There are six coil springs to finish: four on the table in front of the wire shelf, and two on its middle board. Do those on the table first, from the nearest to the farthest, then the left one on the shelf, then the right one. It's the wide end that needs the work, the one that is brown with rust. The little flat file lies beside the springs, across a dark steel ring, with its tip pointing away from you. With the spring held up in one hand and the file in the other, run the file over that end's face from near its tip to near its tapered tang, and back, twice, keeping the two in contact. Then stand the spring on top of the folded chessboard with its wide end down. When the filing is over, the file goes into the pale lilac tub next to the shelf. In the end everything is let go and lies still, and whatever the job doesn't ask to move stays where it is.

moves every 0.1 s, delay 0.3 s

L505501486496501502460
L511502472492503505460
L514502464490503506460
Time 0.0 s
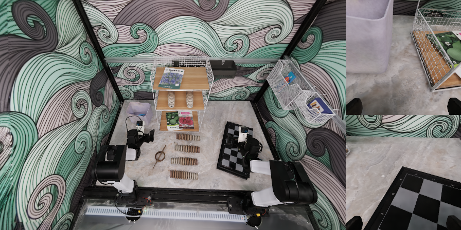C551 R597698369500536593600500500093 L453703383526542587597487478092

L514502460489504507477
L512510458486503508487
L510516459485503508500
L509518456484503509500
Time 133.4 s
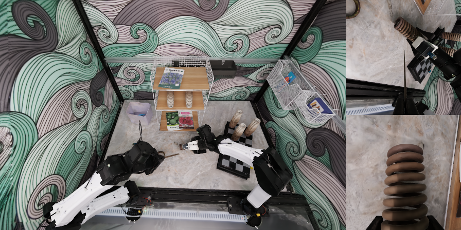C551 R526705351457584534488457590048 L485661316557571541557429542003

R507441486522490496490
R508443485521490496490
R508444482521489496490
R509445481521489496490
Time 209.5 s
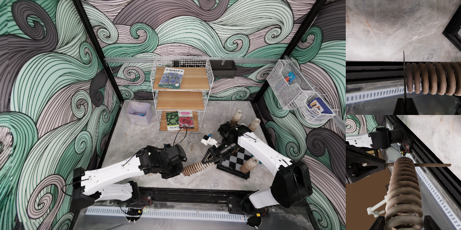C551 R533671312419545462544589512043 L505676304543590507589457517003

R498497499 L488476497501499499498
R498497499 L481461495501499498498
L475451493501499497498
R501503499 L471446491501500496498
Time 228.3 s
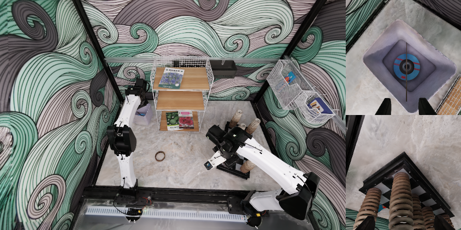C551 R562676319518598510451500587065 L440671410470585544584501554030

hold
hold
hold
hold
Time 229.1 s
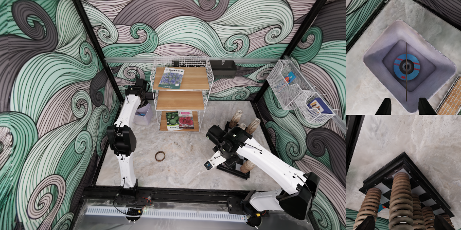C551 R562676319518598510451500587065 L440671410470585544584501554030

hold
hold
hold
hold
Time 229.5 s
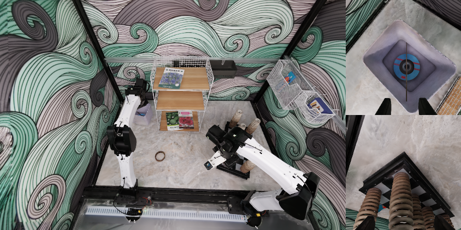C551 R562676319518598510451500587065 L440671410470585544584501554030

done
